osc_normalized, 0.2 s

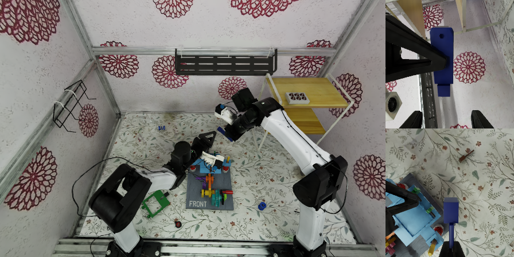R 405 -60 230, 28 34 -90, 74 -68 -2, 4. L 395 8 224, 74 -68 0, 15 17 -97, 47. Camera -74 76 833, 65 2 -76, 2 -100 -1

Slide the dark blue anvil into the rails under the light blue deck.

[-0.002, -0.002, 0.004, 0.000, 0.000, 0.000, 1.00, 0.000, 0.000, 0.000, 0.000, 0.000, 0.000, -0.03]
